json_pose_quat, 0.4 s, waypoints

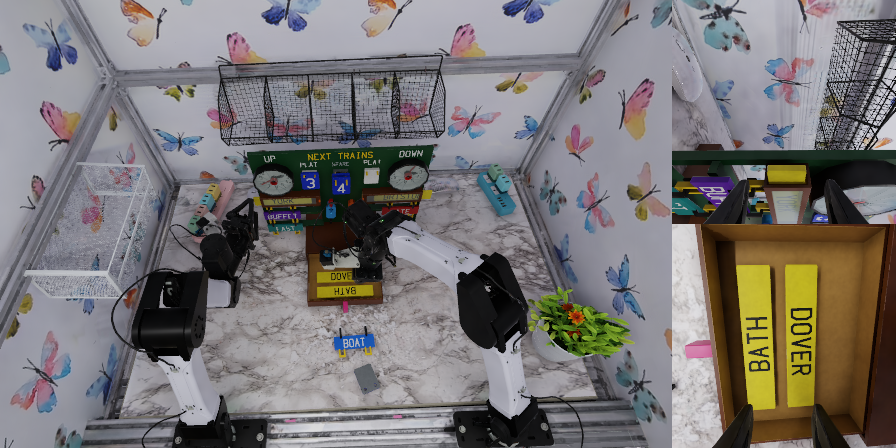R 353 -17 81, 9 24 -97, 100 -3 8, 42. L 501 253 171, 96 -27 1, -1 0 100, 51. Camera -89 36 945, 57 0 -82, -3 -100 -2
{"right": {"position": [0.353, -0.017, 0.081], "rotation": [0.054, -0.707, -0.695, -0.115], "gripper": 0.042}, "left": {"position": [0.501, 0.253, 0.171], "rotation": [0.566, 0.563, 0.425, 0.428], "gripper": 0.051}}

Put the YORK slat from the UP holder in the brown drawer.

{"right": {"position": [0.338, -0.015, 0.074], "rotation": [0.082, -0.704, -0.700, -0.083]}}
